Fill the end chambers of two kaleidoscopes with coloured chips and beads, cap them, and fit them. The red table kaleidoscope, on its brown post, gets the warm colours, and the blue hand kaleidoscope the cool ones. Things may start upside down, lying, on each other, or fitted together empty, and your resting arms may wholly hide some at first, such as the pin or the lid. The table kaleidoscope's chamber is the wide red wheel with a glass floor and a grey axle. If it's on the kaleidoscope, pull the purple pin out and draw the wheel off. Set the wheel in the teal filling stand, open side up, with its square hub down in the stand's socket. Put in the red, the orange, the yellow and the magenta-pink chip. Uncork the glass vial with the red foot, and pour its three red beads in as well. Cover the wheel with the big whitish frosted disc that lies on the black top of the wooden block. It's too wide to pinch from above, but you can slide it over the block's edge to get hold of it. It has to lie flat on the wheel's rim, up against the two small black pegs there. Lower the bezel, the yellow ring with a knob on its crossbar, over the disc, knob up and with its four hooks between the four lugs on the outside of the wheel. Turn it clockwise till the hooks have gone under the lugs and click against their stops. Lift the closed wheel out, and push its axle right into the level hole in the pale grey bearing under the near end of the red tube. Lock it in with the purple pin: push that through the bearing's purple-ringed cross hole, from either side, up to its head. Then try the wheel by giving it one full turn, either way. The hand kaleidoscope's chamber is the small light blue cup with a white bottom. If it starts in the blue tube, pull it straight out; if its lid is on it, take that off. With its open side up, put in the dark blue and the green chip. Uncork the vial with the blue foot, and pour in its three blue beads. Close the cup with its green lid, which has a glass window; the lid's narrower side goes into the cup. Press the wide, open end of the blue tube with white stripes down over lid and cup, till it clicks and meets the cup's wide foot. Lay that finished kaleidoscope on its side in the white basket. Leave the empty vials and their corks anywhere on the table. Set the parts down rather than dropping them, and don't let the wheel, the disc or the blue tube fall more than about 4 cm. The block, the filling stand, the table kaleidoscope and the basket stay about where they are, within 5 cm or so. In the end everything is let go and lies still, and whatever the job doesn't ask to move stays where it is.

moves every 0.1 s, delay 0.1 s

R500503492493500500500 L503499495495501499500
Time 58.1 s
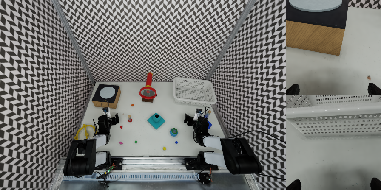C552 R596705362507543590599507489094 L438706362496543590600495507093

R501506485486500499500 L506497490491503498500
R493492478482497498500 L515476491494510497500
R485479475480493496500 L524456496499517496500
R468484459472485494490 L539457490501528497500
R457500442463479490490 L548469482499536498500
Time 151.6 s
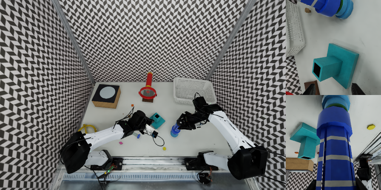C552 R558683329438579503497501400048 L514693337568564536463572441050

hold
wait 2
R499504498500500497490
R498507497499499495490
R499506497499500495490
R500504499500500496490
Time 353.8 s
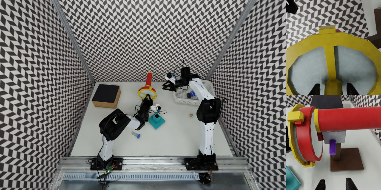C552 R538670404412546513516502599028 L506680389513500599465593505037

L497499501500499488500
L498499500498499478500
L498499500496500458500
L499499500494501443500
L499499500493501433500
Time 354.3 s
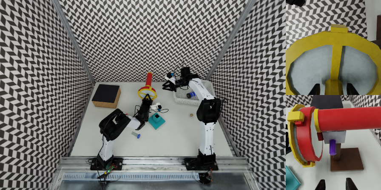C552 R538670404412546513516502599028 L506680389513499599492600502037

L499499500492502427500
L499499500492502425500
L499499500491502423500
L500499499491502422500
L500499500491502422500
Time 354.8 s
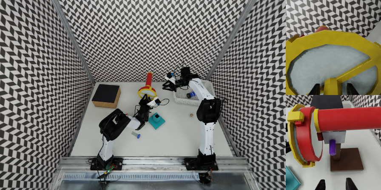C552 R538670404412546513516502599028 L507681389512499599563577493037

L499499500491502422500
L499499500491502423500
L499499499491502423500
L500499499491502423500
L500499499491502423500
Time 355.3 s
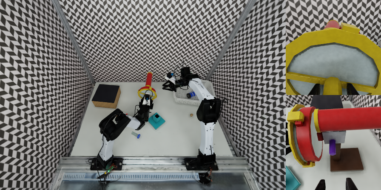C552 R538670404412546513516502599028 L508681389512499599599497488037

L499499499491502423500
L499499499491502423500
L499499499491502424500
L499499499491502424500
L499499499491502424500
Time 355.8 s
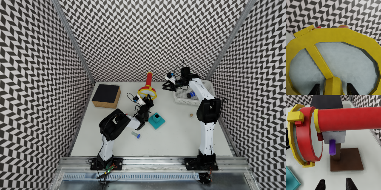C552 R538670404412546513516502599028 L509680388511499599558419493037

L499499499492502429500
L500499499493502434500
L500499499494502445500
L499500499495501454500
L499501499496501467500
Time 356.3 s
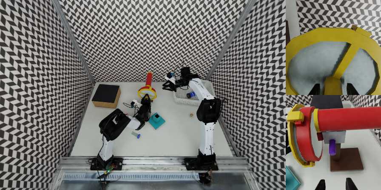C552 R538670404412546513516502599028 L509678388511499599483402501037

L499501499497501477500
L499501499498500486500
L499501499499500492500
L499501499499500496500
hold
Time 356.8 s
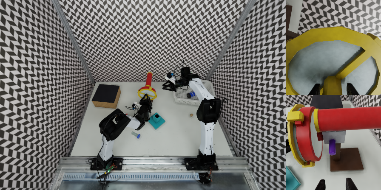C552 R538670404412546513516502599028 L509678388511499599459409503037

hold
hold
hold
hold
hold
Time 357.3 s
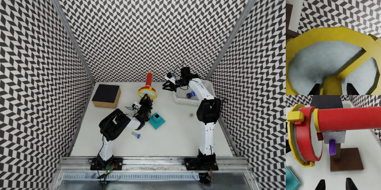C552 R538670404412546513516502599028 L509678388511499599458410504037

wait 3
L500501499500500501462
L499501499500500501462
L500501500500500500479
L499501500500500500479
L500501500500500500479
L500500500501500511490
L500501499502500521490
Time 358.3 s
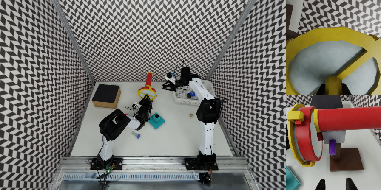C552 R538670404412546513516502599028 L509678388511499599459409504022

L500501500505499539490
L500500500506498554490
L500500500508498565490
L500500500508498570490
L500500500508498573490
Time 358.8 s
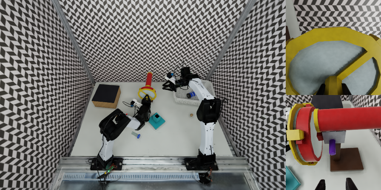C552 R538670404412546513516502599028 L509679388511498599515401497022

L500500500509497574490
L500500501509497575490
L500500501509497575490
L500499501509497575490
L501500501509498575490
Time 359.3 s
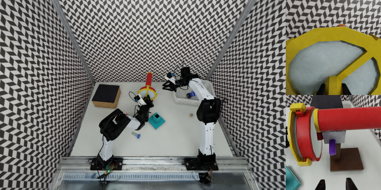C552 R538670404412546513516502599028 L509680388512498599585449489022

L501500501509498575490
L500500501509497575490
L501500501509497575490
L501499501509497575490
L500499501509498574490
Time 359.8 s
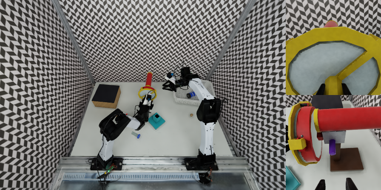C552 R538670404412546513516502599028 L508681388512498599593535489022

L500499501509498574490
L501499501508498569490
L501499500508498564490
L501500501506498553490
L500500501505498544490
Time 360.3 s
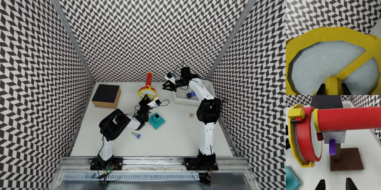C552 R538670404412546513516502599028 L506680389512498599539592497022

L500500501504499532490
L501500501503499523490
L501500501502500514490
L501500501501500508490
L501500501500500504525
